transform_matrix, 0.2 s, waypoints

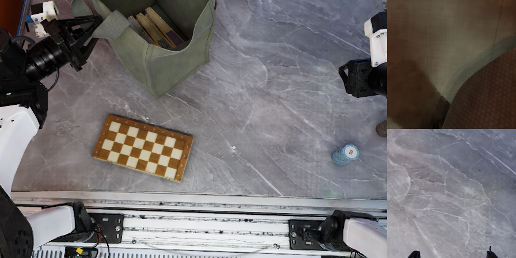R 335 -305 224, 62 12 -77, 18 -98 0, 52. L 387 233 284, 66 -75 -2, 3 0 100, 18. Camera -2 22 817, 31 2 -95, 3 -100 -1
right matrix: 0.763 0.179 0.621 0.335 0.136 -0.984 0.116 -0.305 0.632 -0.004 -0.775 0.224; gripper: 0.052
left matrix: 0.748 0.029 0.663 0.387 0.664 0.003 -0.748 0.233 -0.023 1.000 -0.017 0.284; gripper: 0.018

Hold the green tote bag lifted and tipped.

left matrix: 0.724 0.036 0.688 0.386 0.689 0.008 -0.725 0.240 -0.032 0.999 -0.019 0.274; gripper: 0.000
